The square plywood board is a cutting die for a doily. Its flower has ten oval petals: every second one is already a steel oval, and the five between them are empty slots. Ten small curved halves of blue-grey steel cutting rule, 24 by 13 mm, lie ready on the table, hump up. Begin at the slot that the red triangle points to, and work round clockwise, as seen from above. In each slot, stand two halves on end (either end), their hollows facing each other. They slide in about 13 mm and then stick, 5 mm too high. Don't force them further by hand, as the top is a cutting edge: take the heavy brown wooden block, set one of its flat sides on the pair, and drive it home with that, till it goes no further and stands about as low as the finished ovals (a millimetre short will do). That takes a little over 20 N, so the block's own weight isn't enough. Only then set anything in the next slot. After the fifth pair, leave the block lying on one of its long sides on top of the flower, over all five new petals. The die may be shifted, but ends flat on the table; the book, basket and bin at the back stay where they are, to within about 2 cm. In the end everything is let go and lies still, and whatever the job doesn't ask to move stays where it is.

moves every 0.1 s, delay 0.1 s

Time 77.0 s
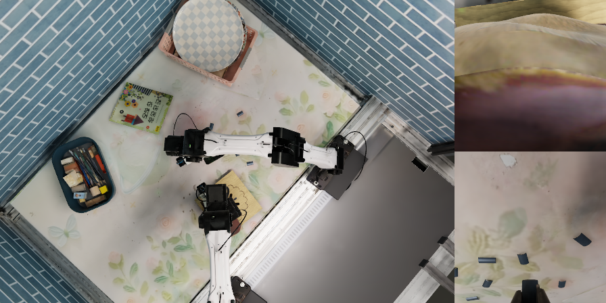C584 R486806286520597515451496587012 L494807228503600500585497553075

L500543473484498499490
L500535480487498499490
L499531485489498500490
L499530486490498500490
L499525490492498500490
L498522492494498500490
L498519494495498500490
L498516496496498500490
L498514498497498500490
L498511500498498500490
L498509502499498500490
L498507503500498500490
L498506504
L498507504
L498507503
L497507503
L497507504
L498507504
L498507503
L498506504
L498506503
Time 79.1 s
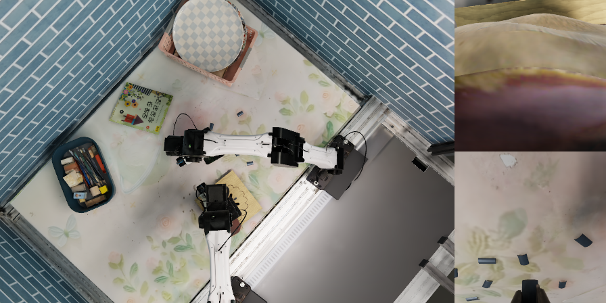C584 R486806286520597515451496587012 L494807228503600500584497553075

L498506503
L499506503
L499506503
L499506503
L499506502
L499506502
L499506502
L499506502
L499506502
L499506502
L499499504503500501490
L499492507506500501490
L499486507508500501490
L499480507510500501490
L499481506510501501490
